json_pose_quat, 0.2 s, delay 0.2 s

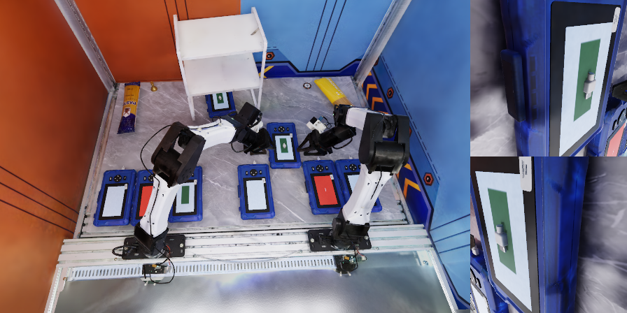R 330 -237 47, -1 69 -72, -2 -72 -69, 40. L 339 -103 53, -1 -69 -72, -1 -72 69, 40. Camera -179 48 912, 50 -2 -87, -4 -100 0
{"right": {"position": [0.330, -0.237, 0.047], "rotation": [0.372, -0.928, 0.009, 0.010], "gripper": 0.040}, "left": {"position": [0.339, -0.103, 0.053], "rotation": [0.375, 0.927, -0.005, -0.004], "gripper": 0.040}}

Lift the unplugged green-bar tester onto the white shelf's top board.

{"right": {"position": [0.334, -0.231, 0.029], "rotation": [0.372, -0.928, 0.006, 0.004], "gripper": 0.041}, "left": {"position": [0.338, -0.105, 0.023], "rotation": [0.369, 0.930, 0.000, -0.003], "gripper": 0.041}}
